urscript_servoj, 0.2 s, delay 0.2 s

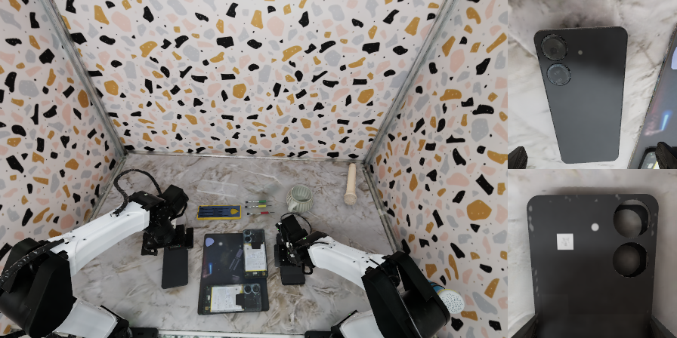R joints 31 84 38 -27 8 27, 247 -183 18, 32 3 -95, 6 -100 -1, 78. L joints -24 88 61 -63 1 -34, 233 195 88, 1 -2 -100, 17 -99 2, 100. Camera -99 -40 831, 68 -1 -74, 1 -100 3
servoj([0.5397, 1.4711, 0.6642, -0.4756, 0.1363, 0.4652]) # right
rq_move(64) # right
servoj([-0.4274, 1.5362, 1.0670, -1.0955, 0.0162, -0.5980]) # left
rq_move(12) # left

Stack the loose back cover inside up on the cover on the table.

servoj([0.5397, 1.4711, 0.6642, -0.4892, 0.1409, 0.4640]) # right
rq_move(91) # right
servoj([-0.4209, 1.5450, 1.0541, -1.0761, -0.0002, -0.6015]) # left
rq_move(11) # left
